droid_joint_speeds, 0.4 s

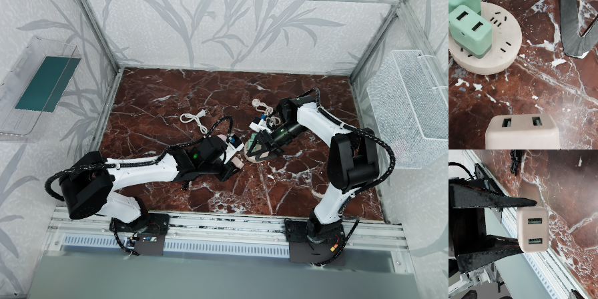R joints 20 102 74 -76 -56 -10, 215 -81 154, -41 73 -55, 17 -53 -83, 61. L joints -55 79 41 -7 4 -13, 195 -11 106, 32 -62 -72, -75 -63 21, 40. Camera -173 9 922, 47 2 -88, 5 -100 1

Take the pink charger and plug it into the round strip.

[0.01, -0.01, -0.01, 0.02, 0.00, 0.02, 0.35, 0.01, 0.00, -0.01, 0.03, 0.01, 0.01, 1.00]
